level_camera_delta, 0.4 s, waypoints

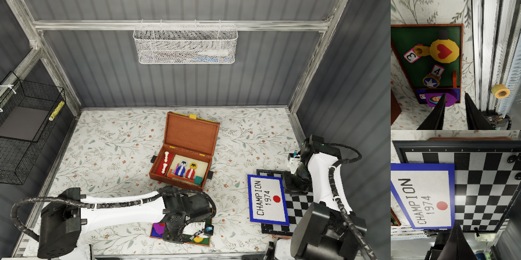R 335 754 332, 0 100 -1, 100 0 -10, 0. L -62 811 218, 0 100 0, -15 0 -99, 35. Camera 882, 0 77 63, 100 0 0

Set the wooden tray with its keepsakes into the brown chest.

R501501500501500500500 L502516500500500501488
